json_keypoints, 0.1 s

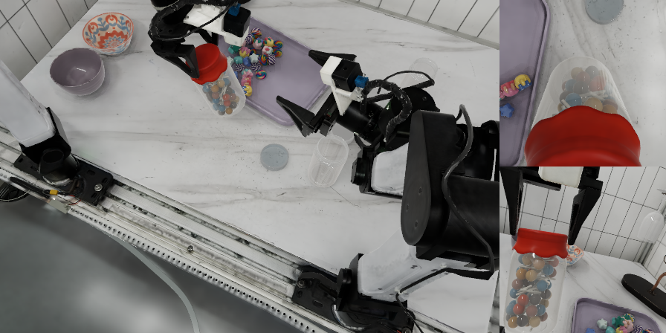R 265 -77 207, 18 98 8, 94 -19 27, 93. L 239 90 213, 5 -31 -95, -100 -4 -4, 69. Camera -134 -173 681, 41 19 -89, 42 -91 0
{"right": {"points": [243.7, -194.9, 197.9, 211.9, -66.3, 191.9, 318.3, -88.1, 222.6]}, "left": {"points": [232.9, 126.8, 326.7, 194.3, 88.3, 210.9, 282.9, 91.7, 214.3]}}

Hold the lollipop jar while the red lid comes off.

{"right": {"points": [243.7, -194.9, 197.9, 211.6, -66.3, 191.9, 318.5, -88.2, 222.7]}, "left": {"points": [248.6, 134.2, 371.8, 219.2, 66.4, 269.6, 296.7, 67.9, 275.8]}}
